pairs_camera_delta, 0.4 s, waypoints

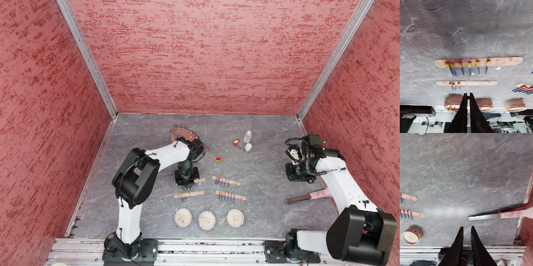R 383 184 820, -2 46 89, 100 2 1, 13. L -51 243 879, 5 80 59, 98 -14 11, 4. Camera 882, 1 -63 -77

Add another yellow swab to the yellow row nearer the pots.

R: position x=+0 y=+0 z=+0 grip=+1 | L: position x=-4 y=+18 z=+6 rotation rx=-3.8 ry=-1.1 rz=-1.1 grip=-4
